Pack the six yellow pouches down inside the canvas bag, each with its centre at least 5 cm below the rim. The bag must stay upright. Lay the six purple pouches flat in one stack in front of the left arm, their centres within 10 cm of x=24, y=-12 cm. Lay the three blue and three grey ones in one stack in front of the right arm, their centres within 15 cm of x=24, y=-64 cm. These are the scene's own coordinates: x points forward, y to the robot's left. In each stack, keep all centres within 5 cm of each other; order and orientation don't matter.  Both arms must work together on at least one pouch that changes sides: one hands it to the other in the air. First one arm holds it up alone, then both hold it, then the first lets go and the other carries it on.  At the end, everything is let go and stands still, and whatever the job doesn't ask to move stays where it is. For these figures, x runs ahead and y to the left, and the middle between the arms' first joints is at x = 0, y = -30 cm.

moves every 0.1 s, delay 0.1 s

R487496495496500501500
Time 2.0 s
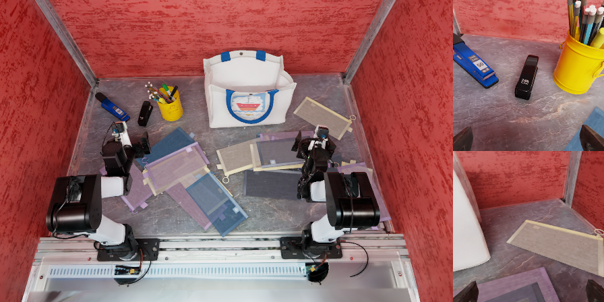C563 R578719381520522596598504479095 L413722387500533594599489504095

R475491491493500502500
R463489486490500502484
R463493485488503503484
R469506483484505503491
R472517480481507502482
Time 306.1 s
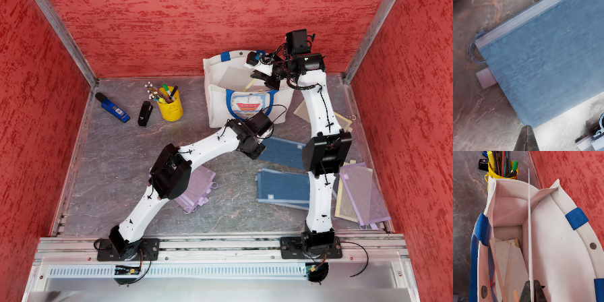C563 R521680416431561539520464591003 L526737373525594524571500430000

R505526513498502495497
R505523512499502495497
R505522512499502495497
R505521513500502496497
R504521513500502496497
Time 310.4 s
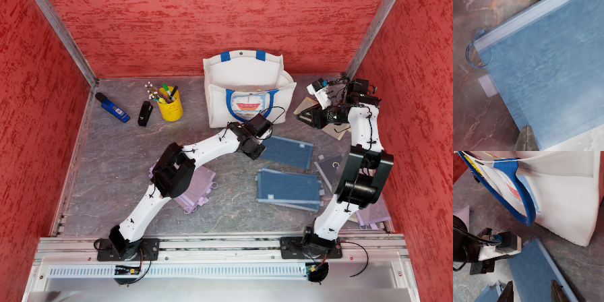C563 R563701386428558539568544559035 L527743377528592527571499430000

R519522481482516515500 L492510495497500504500
R519521481482516515500 L492510495497500504500
R519521482482515515500 L493509496497500504500
R519524482482515516500 L493509496498500503500
R517528482481515516500 L493509496498500503500
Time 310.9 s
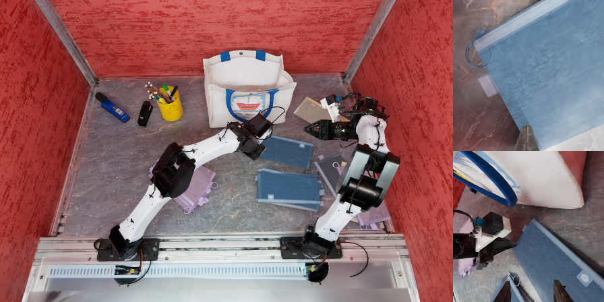C563 R572710379428556541569564533037 L527743377528592526571499430000

R516533481479516517500 L493509496498500503500
R516536482478516518500 L493509496498500503500
R517537483478516518500 L493509496498500503500
R517537484478516517500 L493509496497500503500
R515535484479515517500 L493509496497500503500
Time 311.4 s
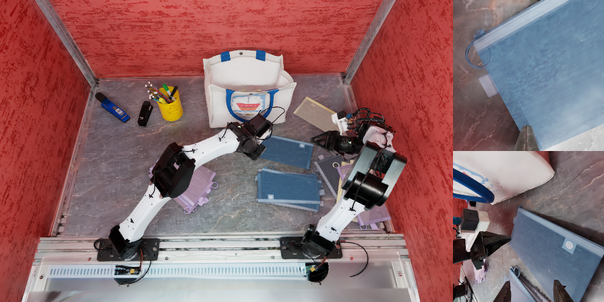C563 R579722373428555542562579504037 L527743377528592527571499429000

R509526487484512514500 L494509496497500503500
R507523489486510513500 L493509496498500504500
R505521490487510512500 L493509496498500504500
R505522491487509512500 L493509496498500504500
R504521490488509511500 L494509496497500503500
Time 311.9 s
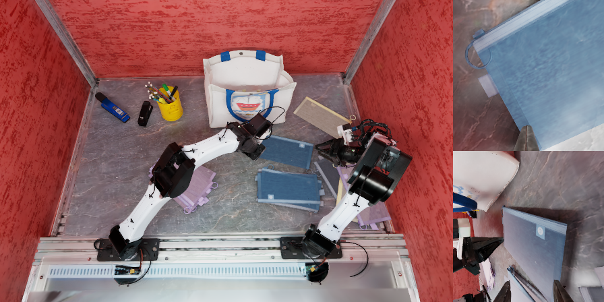C563 R583730369427554543553584484037 L527743377528592526571499429000

R502515493491507509500 L494508496497500503500
R497511495493505508500 L494509496497500503500
R494509498495503507500 L493509496498500504500
R491509499495502506500 L493509496498499504500
R491509499496501506500 L494509496498499504500
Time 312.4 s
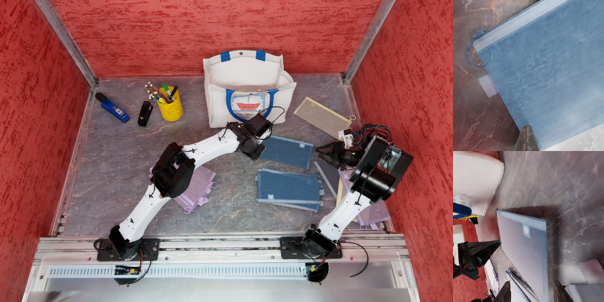C563 R584733369428554544549584478037 L527743377528592526570498429000

R490509499496501506500 L494509496497500504500
R489509500496501506500 L494509496497500503500
R490509499496501506500 L494509495497500503500
R492507498496501506500 L494509496498500503500
R494506497496501506500 L494509496498499504500
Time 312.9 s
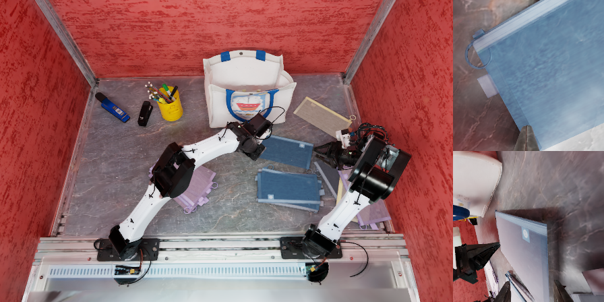C563 R582735370428554544549584478037 L527743377528592526570499429000

R494506496496502506500 L494509496498499504500
R494506496496501506500 L494509496497500503500
R494505496496501506500 L494509496497500503500
R495504497497501505500 L494509495497500503500
R496502497497501504500 L494509496498499503500
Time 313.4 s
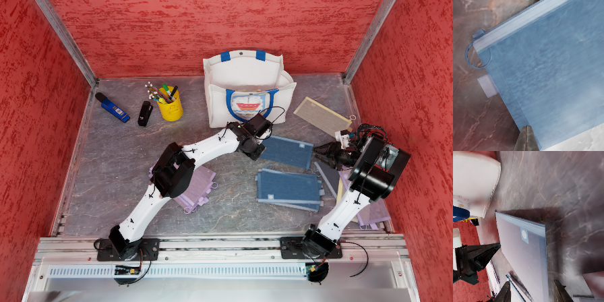C563 R581736370427552544547585476037 L527743377528592526570499429000

R497501497498500503500 L494509496498499504500
R498500498 L494509496498500503500
L494509496497500503500
L494509496497500503500
L494509496497500503500
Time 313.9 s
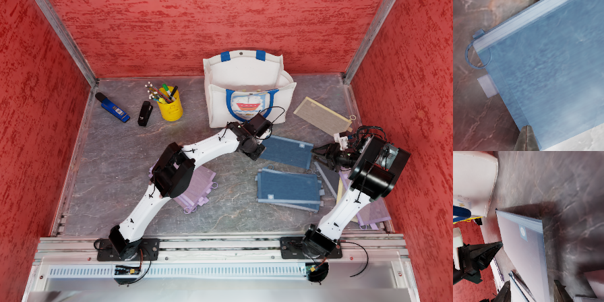C563 R580736369425551543543586474037 L527743377528592526570499429000

L494509496498499504500
L494508496498499504500
L494509496498499503500
R501499501 L494509496497500503500
R501499501 L494509496497500503500
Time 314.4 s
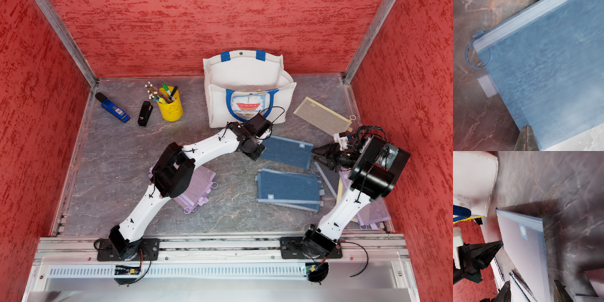C563 R580736369425551543544586474037 L527743377528592526570498429000

R502499501 L494509496497500503500
R507507498501503499500 L494509496498499503500
R511515495500506499500 L494509496498499504500
R507517496500505499500 L494509496498499504500
R502516498499504500500 L494508495497500503500
